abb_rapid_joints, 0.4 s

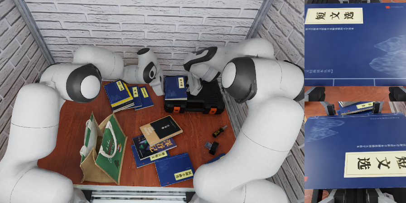R joints -16 28 15 -112 20 136 -60, 612 -270 142, -1 36 -93, 100 -3 -2, 25. L joints -12 46 -24 -90 -8 145 115, 614 -118 135, 0 -41 -91, -100 2 -1, 78. Camera -115 -40 891, 63 -1 -78, 1 -100 3
T_ROB_R: MoveAbsJ [-15.6,28.2,15.5,-112.1,20.3,136.1,-60.2], vmax, fine, tool0;
T_ROB_R: g_MoveTo 24.6;
T_ROB_L: MoveAbsJ [-12.4,46.5,-23.5,-89.7,-8.2,145.0,115.3], vmax, fine, tool0;
T_ROB_L: g_MoveTo 78.0;

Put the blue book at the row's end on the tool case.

T_ROB_R: MoveAbsJ [-14.6,30.4,17.0,-111.2,21.7,138.2,-61.2], vmax, fine, tool0;
T_ROB_R: g_MoveTo 26.0;
T_ROB_L: MoveAbsJ [-14.3,48.8,-23.6,-86.4,-8.0,144.6,114.1], vmax, fine, tool0;
